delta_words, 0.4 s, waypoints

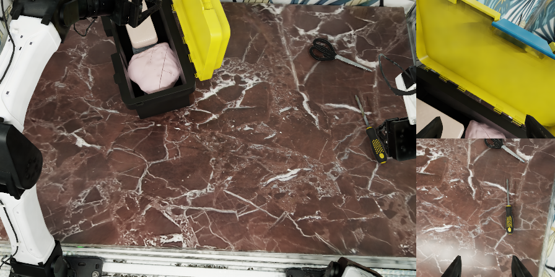R 339 641 247, -8 87 48, 98 -1 18, 52. L -137 630 540, 71 49 50, 67 -26 -70, 84. Camera 891, -1 94 34, 100 1 0

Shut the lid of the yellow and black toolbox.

R right 0 L right 28 up 55 away 23 tipaway 25 cw 18 tipright 14 open 1
